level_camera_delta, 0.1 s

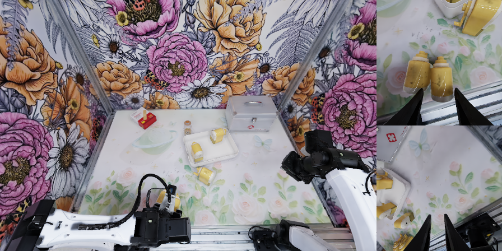R 391 606 285, -1 94 35, 71 25 -66, 25. L -70 708 161, 13 83 54, 97 2 -26, 57. Camera 798, 0 76 65, 100 0 0

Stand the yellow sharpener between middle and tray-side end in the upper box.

R500500500500500500501 L506512500499499498501
